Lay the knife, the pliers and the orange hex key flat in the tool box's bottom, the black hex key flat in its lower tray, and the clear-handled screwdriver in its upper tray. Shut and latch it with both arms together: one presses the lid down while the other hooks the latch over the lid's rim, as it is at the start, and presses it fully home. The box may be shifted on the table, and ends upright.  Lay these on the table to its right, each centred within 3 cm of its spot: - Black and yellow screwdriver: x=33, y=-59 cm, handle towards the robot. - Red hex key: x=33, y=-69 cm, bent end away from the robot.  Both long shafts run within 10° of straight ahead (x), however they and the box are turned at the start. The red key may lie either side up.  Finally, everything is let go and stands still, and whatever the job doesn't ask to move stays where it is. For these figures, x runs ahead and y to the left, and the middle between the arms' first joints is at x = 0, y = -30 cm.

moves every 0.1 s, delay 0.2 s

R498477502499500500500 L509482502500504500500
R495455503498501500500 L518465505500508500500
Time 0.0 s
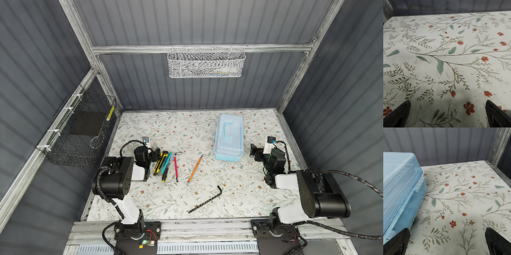C551 R592697377502532595600506496091 L435712382491548587600505507091

R493440506 L526463508501513499500
R492443506497501500500 L530466513503517499500
R494466502490502500500 L531485509501519500500
R497491498488503500500 L524497504499514500500
R493488500488503500500 L526494506500515500495
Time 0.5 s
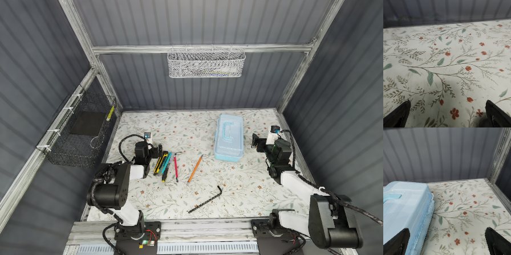C551 R589675380501527596600506498091 L441704384501548588600504496091

R490480503489504500500 L528491509502516500495
R486464508491504500500 L531490511502519500500
R492472506494505500500 L525492509502515500500
R487491509489506500500 L526493508502516500500
R480508512483507500500 L529493508502517500500
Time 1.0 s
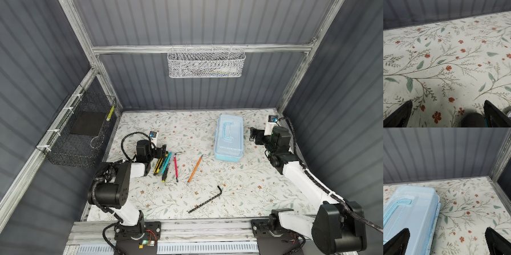C551 R583662383501536593600505497091 L450704385519549585597502477087

R471506518481507499500 L532492509502519500500
R472509518483508499500 L534491510502520499500
R477516516485509499500 L534491509502520499500
R479526514484510498500 L535492508502521499500
R488520508488508498500 L526494505502516500500
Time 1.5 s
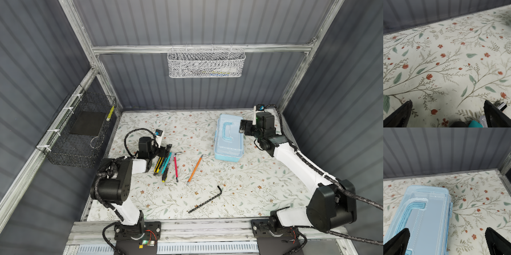C551 R571664390503553585600504494091 L458703387534549580592501461087

R488519508490508499500 L526494504502516500494
R488520509491508499500 L528494505502517500494
R481525514491507499500 L533492507502520499500
R486521510493506499500 L526492505502516499500
R495511503496505498500 L531493504502519499500
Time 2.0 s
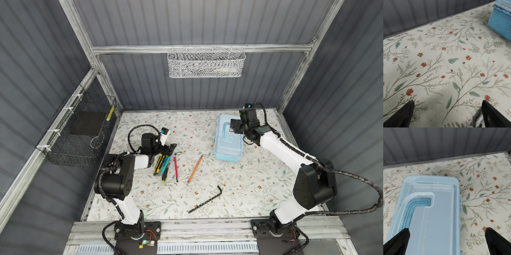C551 R563675396508566575599502488091 L467703389549548572583500444082

R503498500499505499500 L537494504501523499500
R503491501501504499500 L545494507501527499500
R503492502502503499500 L548493505501530498500
R503493501501503498500 L548494502500531498494
R502495501 L548496499499531498494
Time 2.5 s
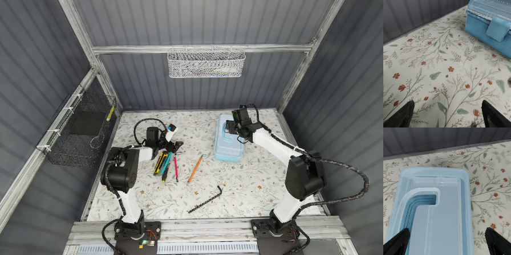C551 R560680397510570570599501485091 L481701393568547557565500424082

R501496501 L547497497499531498495
L547498495499531498500
R500503499 L543499494498530498500
R499503499 L538499492497527498500
R499502500 L531500490497524498500
